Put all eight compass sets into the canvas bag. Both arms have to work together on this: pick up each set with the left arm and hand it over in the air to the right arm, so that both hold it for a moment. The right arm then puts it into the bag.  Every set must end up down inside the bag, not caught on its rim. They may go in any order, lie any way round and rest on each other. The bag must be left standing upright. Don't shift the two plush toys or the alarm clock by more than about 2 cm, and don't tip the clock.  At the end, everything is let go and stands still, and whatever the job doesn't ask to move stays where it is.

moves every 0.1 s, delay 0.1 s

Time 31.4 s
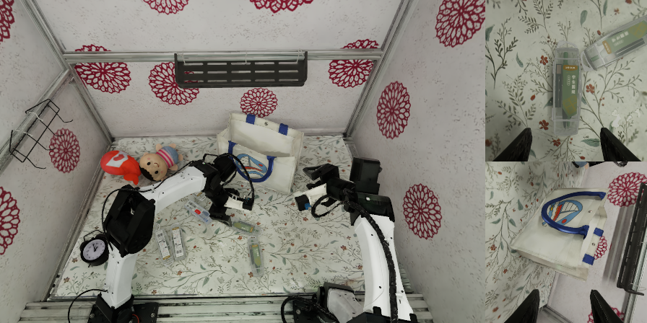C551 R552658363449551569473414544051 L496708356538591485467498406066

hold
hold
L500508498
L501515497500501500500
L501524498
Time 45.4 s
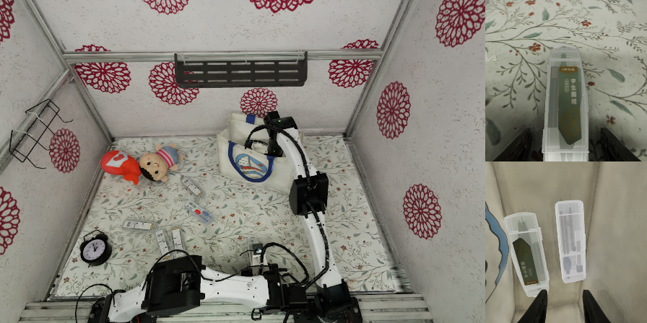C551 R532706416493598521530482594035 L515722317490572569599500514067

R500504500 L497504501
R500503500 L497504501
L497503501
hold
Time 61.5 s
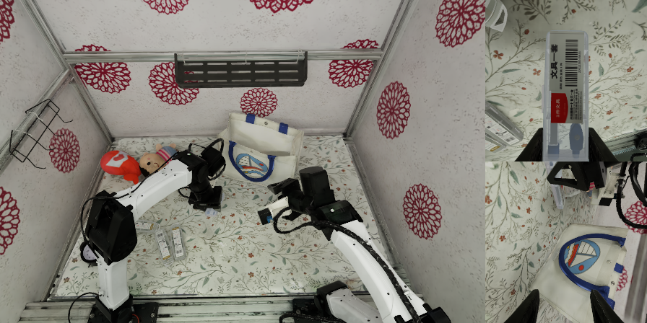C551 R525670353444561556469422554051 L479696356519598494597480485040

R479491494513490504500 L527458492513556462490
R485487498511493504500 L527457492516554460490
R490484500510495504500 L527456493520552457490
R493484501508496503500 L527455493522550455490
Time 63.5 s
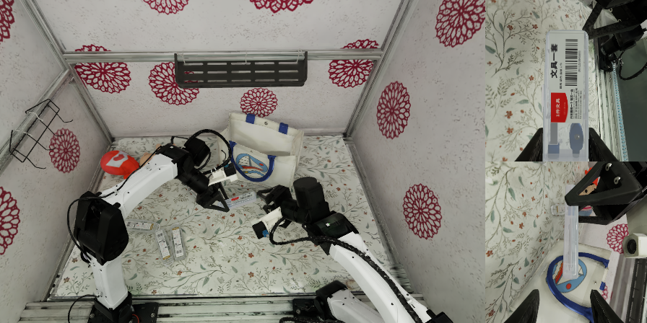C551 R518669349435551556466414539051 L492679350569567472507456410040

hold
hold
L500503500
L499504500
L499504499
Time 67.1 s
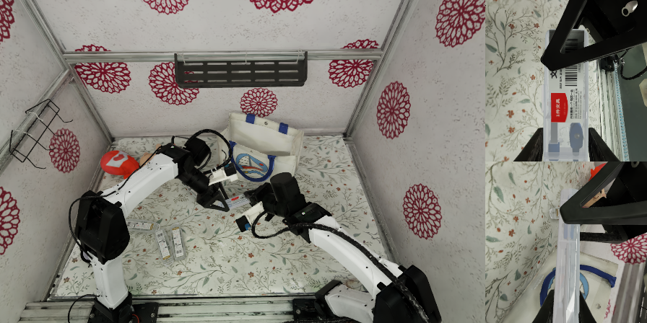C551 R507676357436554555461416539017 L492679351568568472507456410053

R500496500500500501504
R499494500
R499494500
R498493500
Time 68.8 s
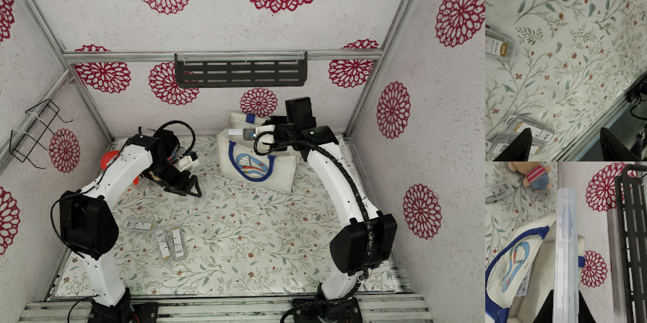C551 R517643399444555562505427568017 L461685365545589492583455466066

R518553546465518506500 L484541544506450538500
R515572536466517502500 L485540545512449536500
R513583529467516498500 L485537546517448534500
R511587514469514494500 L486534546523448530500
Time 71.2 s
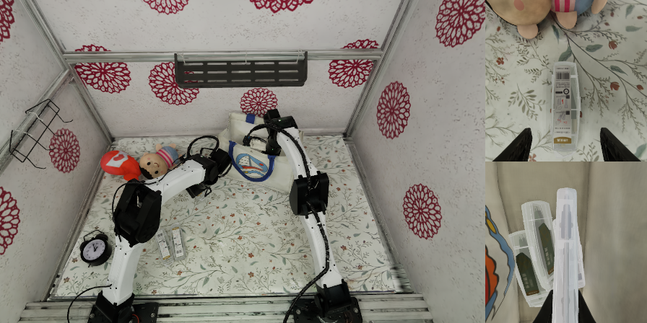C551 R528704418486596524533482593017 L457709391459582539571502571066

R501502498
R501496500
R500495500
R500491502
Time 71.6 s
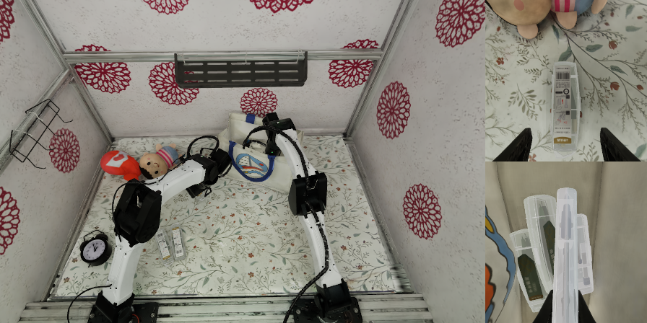C551 R529708417487597520533485593017 L457709391459582539571502571066

R500491501
R501491501
R501491501
R500491501
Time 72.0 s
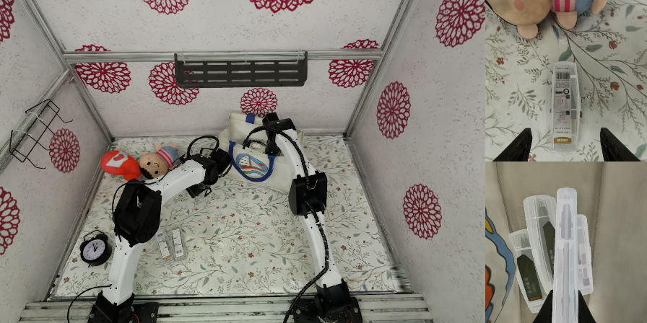C551 R529708417487597520533485593017 L457709391459582539571502571066

R500492501
R500494501
R500495501
R500496501
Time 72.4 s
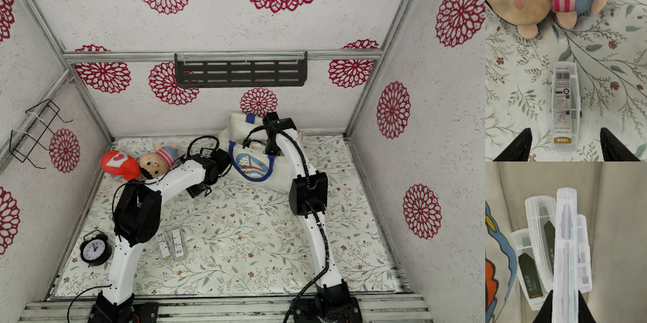C551 R529706417486597521532484593017 L457709391459582539571502571066

R500497501
hold
hold
hold
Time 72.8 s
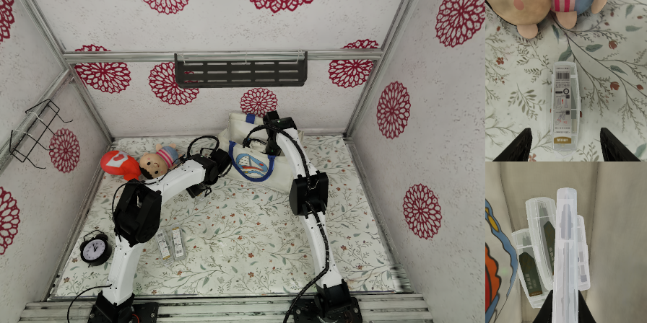C551 R528705417486597522532484593017 L457709390459582539571502571066

hold
R500501500500500500519 L500507498
R500502500500500500519 L500514495500499500500
R500501500500501500513 L500524495
R500502500 L500528496
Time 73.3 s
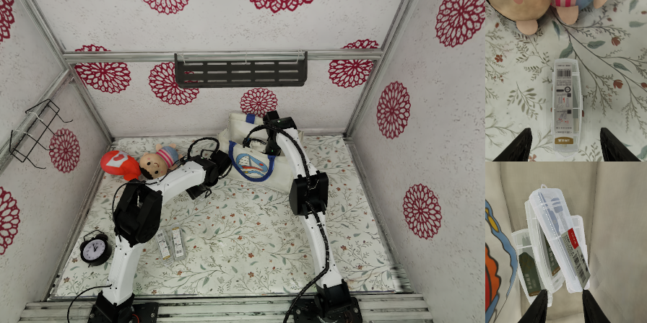C551 R528705417486597522532483593035 L457711389459583538571502570066

R498497501500500501500 L501527500
R497491502502499503500 L500527502
R494480504504498506500 L500523502
R492479503504497509500 L500519502
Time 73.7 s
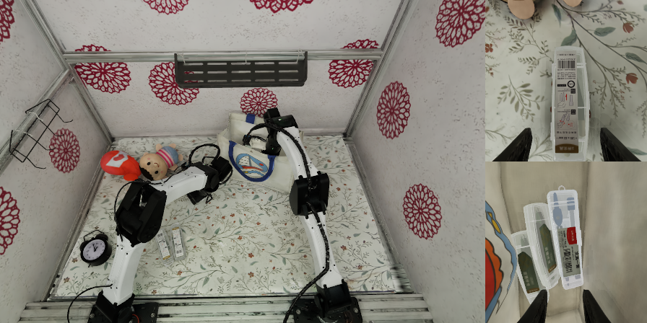C551 R528701418485595526533480592036 L457718388459583539571502570066

R488469503507496511500 L500513501
R488462504508495512500 L499509501
R489457505510494512500 L498508500
R488457506511493512500 L498508499
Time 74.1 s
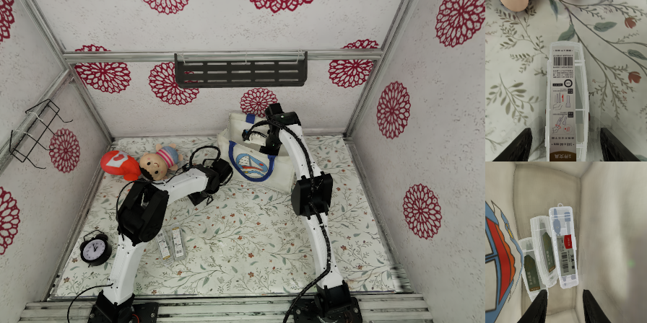C551 R525692419477592531532477592036 L457720389460583539571501571066

R491460502510493510500 L497508498
R492459502511492509500 L497508498
R494457501513491508500 L497507498
R496457499513490507500 L498504499
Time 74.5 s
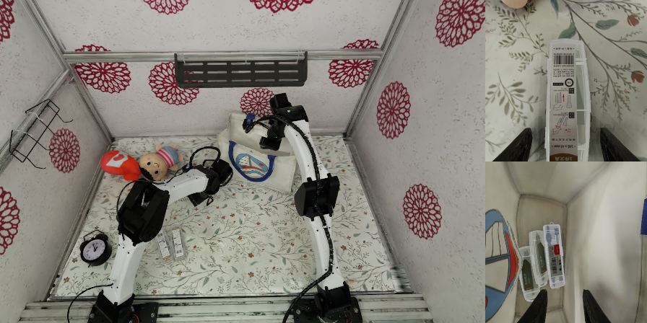C551 R523678419467586540529469591036 L457721389460583539571501571066

R499454491515488505516 L499501500500499500460
R501450487517487504516 L499499501500499500460
R504452475517485501509 L499499501500499500460
R505450471520484500500 L499499501500500500460
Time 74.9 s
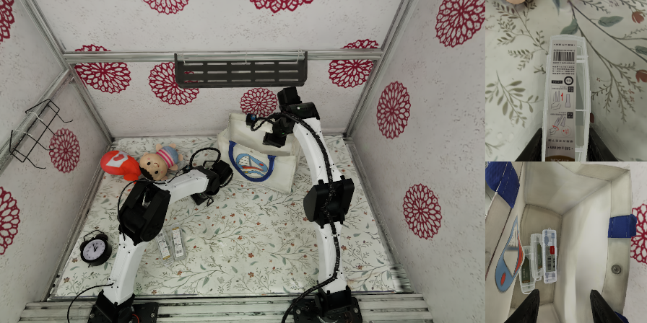C551 R525665414461580546521459589051 L457722389459583539570501571040

R506461464519484497500 L500488501500500500460
R506471461519484496500 L500477501500500500460
R505483459518485495500 L507454493494510495490
R504491459518485494500 L515432485489521490490
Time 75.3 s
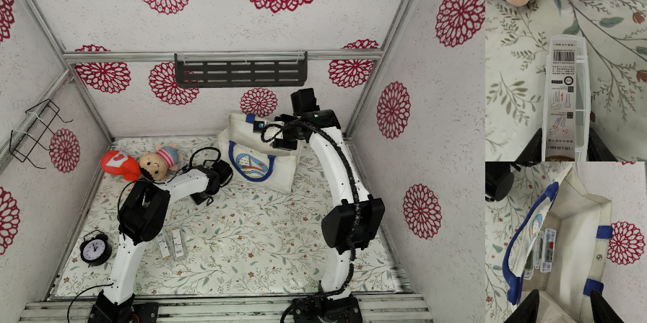C551 R529652398457573554508444582052 L457721388459583537571503571040

R503498458518486493500 L522424475485535484490
R501502457519486493500 L529420471484544480490
R498509455519485493500 L533434467485552478490
R495513455520485493500 L532452464484556478490
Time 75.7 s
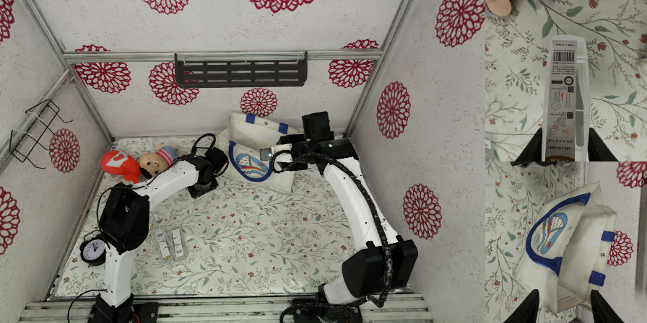C551 R532652380455567559493432573052 L464703382482592534588500547040

R487520455520483494500 L531466463487558478490
R480524455520481494500 L532470463491559476490
R472527460518479496500 L534468462497560474490
R466527465516479498500 L536464464502560470490
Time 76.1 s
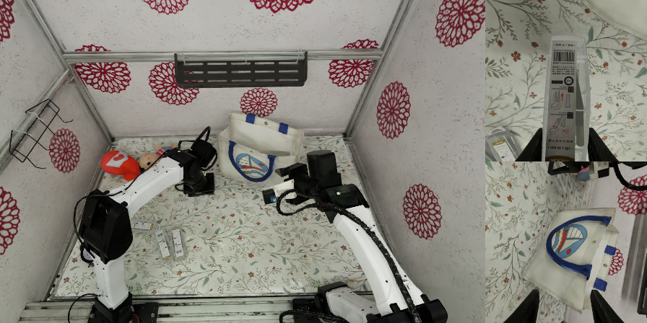C551 R530660360449560562477422558052 L471696372515597518599485499040

R466522478513481500500 L537461466508559467490
R468517486509484502500 L538460468512558464490
R476507496507489502500 L538460470517556461490
R482503500505492503500 L539458470520555458490
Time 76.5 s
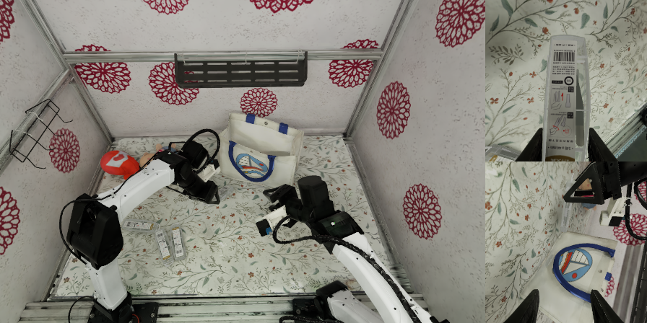C551 R521669349440555558466417544052 L479692362545589500579461452040

R488500502503495502500 L536457472522550457490
R492500503502497502500 L534456474523546456490
R492501502501497502500 L527458480521536462490
R493502502 L521459485518527468490
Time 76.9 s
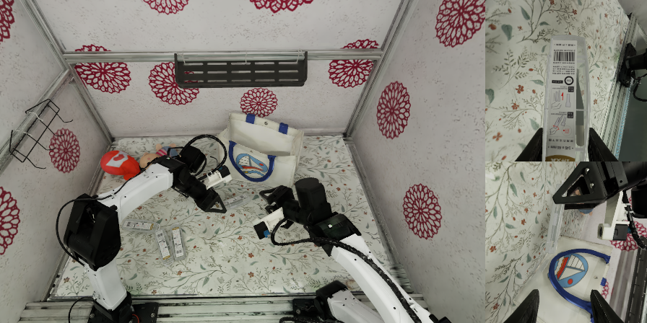C551 R519669349437552558466415540052 L488689353567572484535449421040

R493503501 L514464491514517476490
R494503501 L509469494510511481490
R495504501 L506473496508507485490
R496504501 L505474497506505487490
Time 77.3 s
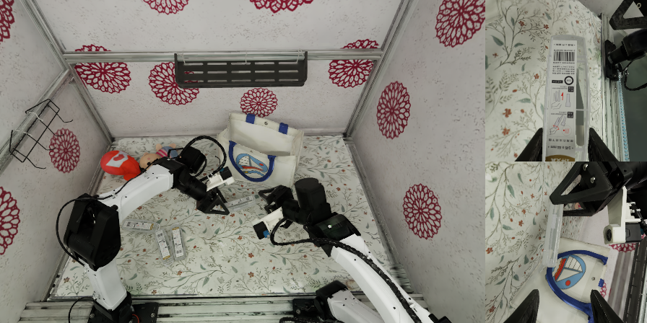C551 R518668349436551557466414539052 L491686351574563478515452414040

R498503501 L504474498506504489490
L504475498505504489490
L503477498505503491490
L503482498503502493490
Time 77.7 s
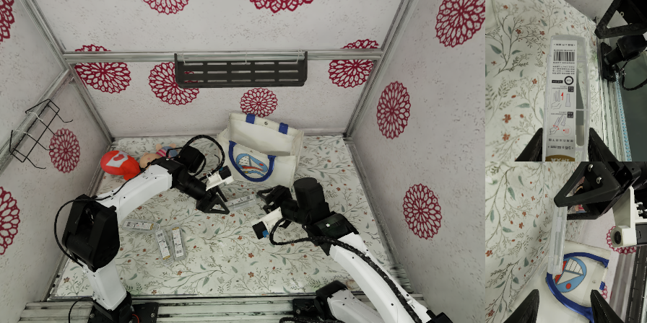C551 R518669349435551556466414539052 L492683351577560478511454412040

L502490499501501496490
L501497499
hold
L500502501
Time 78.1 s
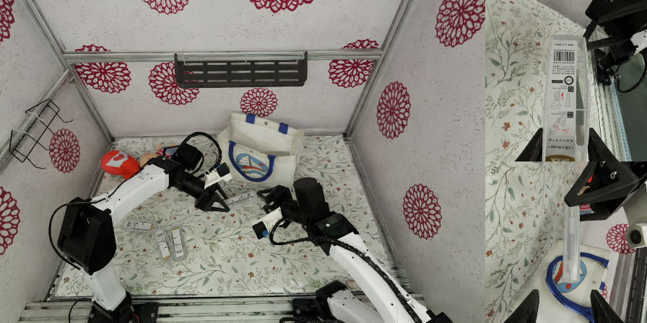C551 R518669349435551556466414539052 L492679350580556478507456411040

L500502501
L500502501
L500503501
L500502501
L500502501
L500502501
L500502501
L500502501
L500502501
L500502501
L500502501
L500502501
L500502501
R492504505500501498500 L500502501
R484507511
R478512518
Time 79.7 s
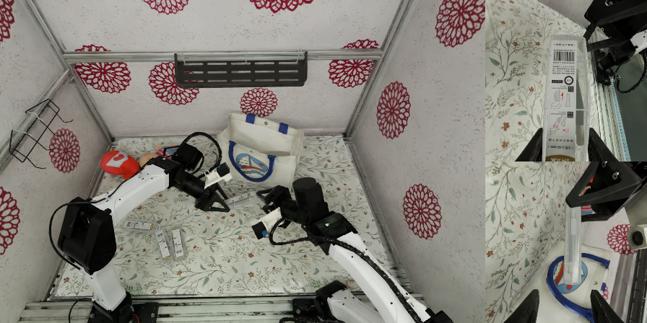C551 R516671350435553555465415540052 L492679350580556478507455411040

R477510525503503500500
R481504525504503501500
R485500522505503502500
R491493515505503502500
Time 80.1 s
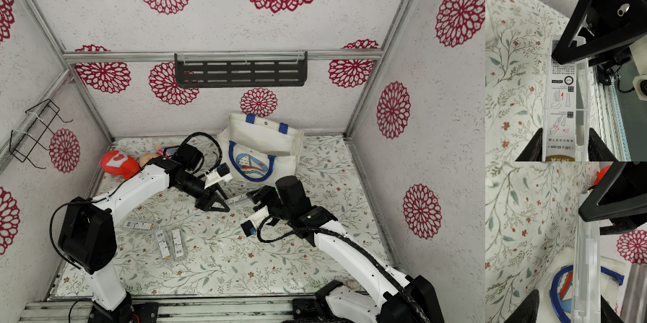C551 R510678354436557552462418542052 L492679350580556478507455411040

R495489510505503503500
R497488507505502503460
R498489506504502502460
R499493504502502501478
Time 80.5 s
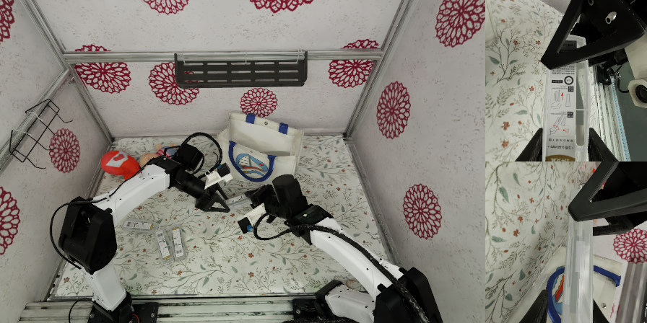C551 R508677357436553555464416540026 L492679350580556478507455411040

R501498501500502499493 L499498501
R501498501501501499493 L499498501
R501498501501500499493 L499498501
hold
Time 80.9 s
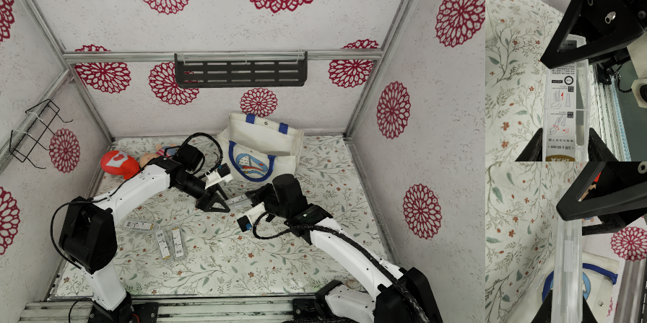C551 R507676357435552556466415540019 L493679350580556478507455411040

hold
hold
hold
L499499500501500500528
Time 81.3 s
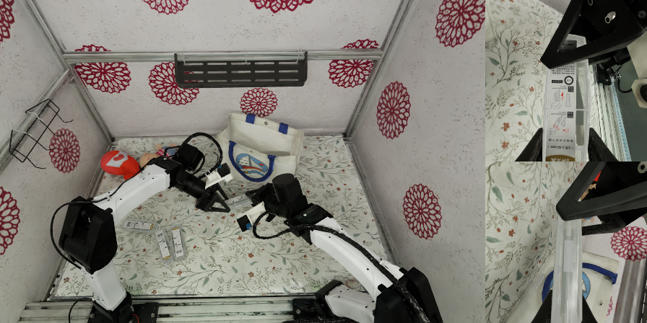C551 R508676357436552556465415540019 L493679350580556478507455411040

L499499500500500500528
L499499500500500500526
R498496501 L501499498
R497495501 L502500496
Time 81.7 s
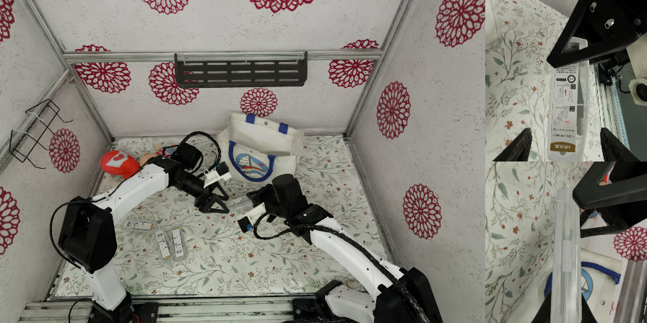C551 R508677357438555556463416540019 L492679352580556479508456411067

R497495501 L502500496
R497495501 L502500496
R498495501 L492497500
R498496500 L482494503502501500500
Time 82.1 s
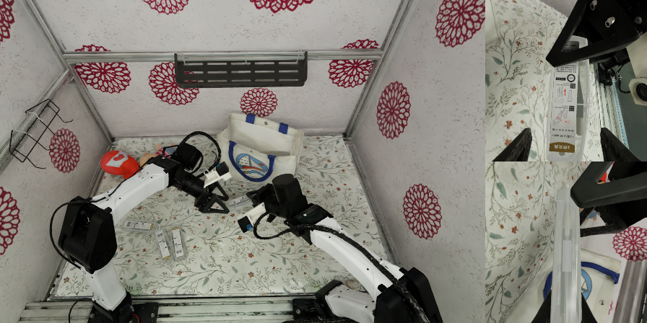C551 R508677357437554556463416539019 L492679351580556479508455411067

R500490507498502503490 L457495503491493504500
R501483514495504504490 L435499503481484507500
R505465533489509507490 L427505499471474513500
R510454548484513510490 L431509492466470517500
